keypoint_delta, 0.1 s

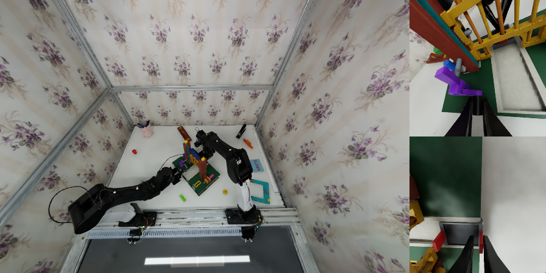R 8 803 472, -6 100 2, 74 3 67, 12. L -160 800 391, 44 52 74, 60 44 -67, 13. Camera 883, 0 76 65, 100 0 0

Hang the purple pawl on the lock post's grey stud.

R498499497503500505497500499 L506495504497489508514501491
